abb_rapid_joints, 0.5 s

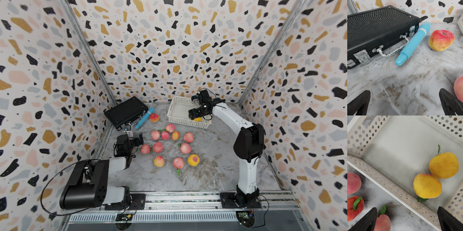R joints 22 122 111 -50 -3 0, 489 -102 146, 43 22 -87, 39 -92 -3, 84. L joints 2 84 18 41 1 -2, 365 316 81, 91 2 -42, 5 -100 5, 94. Camera -57 65 790, 64 -2 -77, -1 -100 2
T_ROB_R: MoveAbsJ [21.8,122.3,111.1,-50.1,-3.0,-0.1], vmax, fine, tool0;
T_ROB_R: g_MoveTo 83.7;
T_ROB_L: MoveAbsJ [2.2,83.8,18.0,40.6,0.8,-2.0], vmax, fine, tool0;
T_ROB_L: g_MoveTo 94.4;

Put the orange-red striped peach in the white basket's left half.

T_ROB_R: MoveAbsJ [28.8,119.7,106.5,-52.2,-12.0,-15.5], vmax, fine, tool0;
T_ROB_R: g_MoveTo 83.9;
